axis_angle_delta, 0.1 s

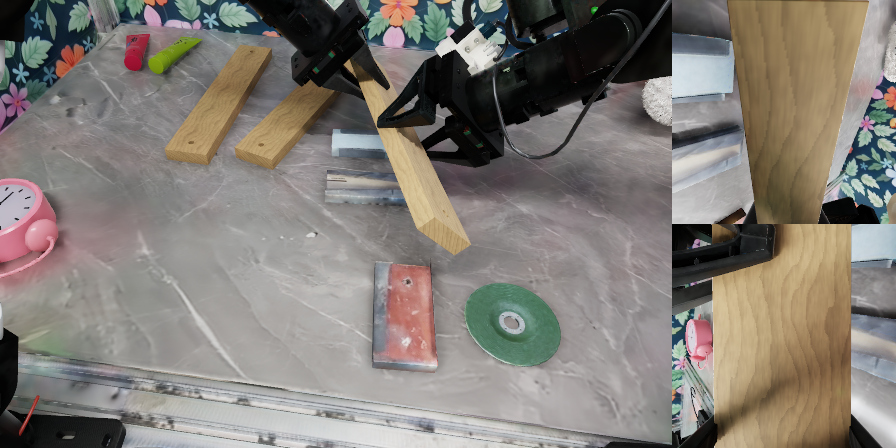R 313 -40 124, 28 71 -64, 14 -69 -71, 62. L 399 -5 131, 5 -71 -71, 15 -69 71, 22. Camera -104 28 419, 69 1 -73, 4 -100 2

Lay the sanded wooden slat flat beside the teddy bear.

right position: 0.0 0.0 0.1; gripper: 2.1
left position: 0.0 0.1 -0.2; rotation: -0.04 -0.45 0.89 0.1; gripper: 4.4
